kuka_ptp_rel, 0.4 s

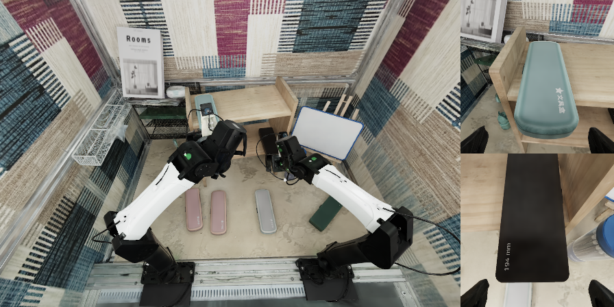R joints 32 81 75 -41 18 18, 365 -151 246, 70 7 -71, 9 -100 -1, 92. L joints -54 91 118 -63 -62 -34, 327 117 463, 93 21 -29, 22 -97 1, 92. Camera -129 48 897, 64 0 -77, -2 -100 -2

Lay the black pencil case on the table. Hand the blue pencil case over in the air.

R: PTP_REL {A1 -1.82, A2 4.35, A3 2.88, A4 1.86, A5 -1.24, A6 -1.37}
R: GRIP(92.4)
L: PTP_REL {A1 3.93, A2 0.37, A3 -1.72, A4 5.26, A5 3.46, A6 3.62}
L: GRIP(92.2)
